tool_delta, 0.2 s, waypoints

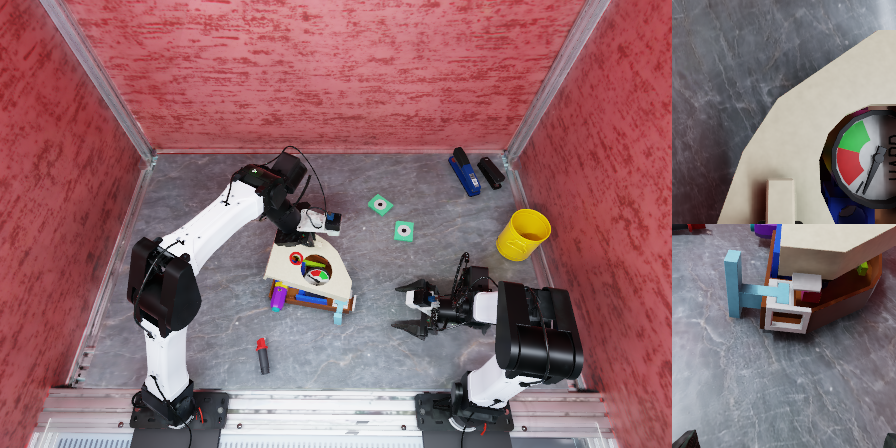R 145 878 303, -91 35 21, 17 -13 98, 80. L -65 784 432, 42 91 -4, -17 3 -98, 12. Camera 924, -1 85 52, 100 1 0

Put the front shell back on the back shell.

R503496510504504499499 L493508508496500498488
